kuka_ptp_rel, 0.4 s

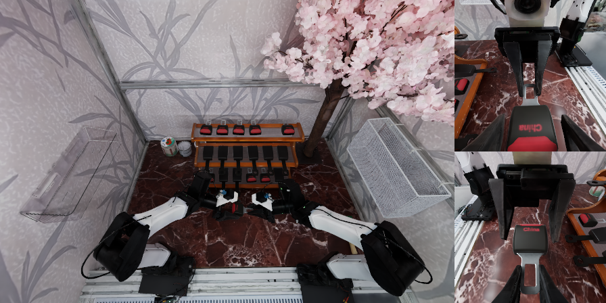R joints 34 78 32 6 -49 -31, 195 -17 139, 0 91 -41, 100 0 -1, 22. L joints -27 75 34 -2 57 39, 195 41 149, -5 -92 -39, -100 5 1, 65. Camera -125 51 905, 63 5 -77, 6 -100 -1

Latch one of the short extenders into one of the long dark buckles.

R: GRIP(0.0)
L: PTP_REL {A1 -0.01, A2 -0.29, A3 -0.38, A4 0.45, A5 -0.27, A6 -0.43}
L: GRIP(64.5)
